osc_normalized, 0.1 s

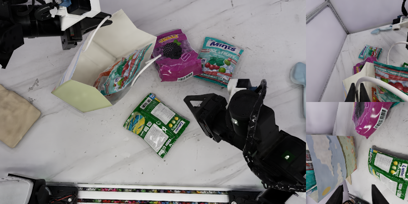R 219 -91 172, 59 60 -54, -31 -45 -84, 41. L 345 105 325, 32 -88 -36, -91 -17 -39, 4. Camera -2 -4 788, 35 1 -94, 3 -100 0

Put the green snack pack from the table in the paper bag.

[-0.048, 0.018, -0.076, -0.003, 0.021, 0.023, 0.10, 0.004, 0.003, 0.002, 0.000, 0.000, 0.000, 0.97]
